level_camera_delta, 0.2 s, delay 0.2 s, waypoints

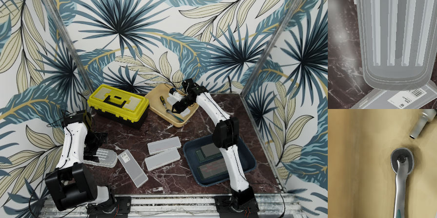R 85 772 625, -47 85 23, 62 13 77, 67. L -302 734 317, 13 99 -5, 15 3 99, 94. Camera 883, 1 78 63, 100 -1 0

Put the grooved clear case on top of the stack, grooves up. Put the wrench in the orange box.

R508474488501501500526 L502482498502501499501
